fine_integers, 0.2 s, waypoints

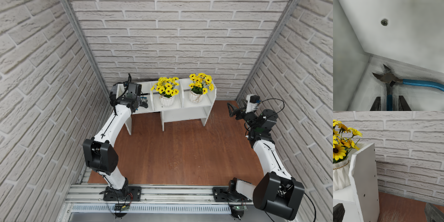R 393 -330 338, 95 31 -1, 31 -95 -1, 94. L 462 283 285, 71 33 -62, 43 -91 0, 21. Camera -129 58 885, 64 0 -76, 1 -100 0
39282,-33027,33795,-20617,-3096,-20338,9423,46191,28349,28473,-26028,-5817,-12654,2142

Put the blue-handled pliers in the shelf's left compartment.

39278,-33025,33774,-20630,-3086,-20318,9437,43800,28119,31172,-26071,-5766,-12472,2198
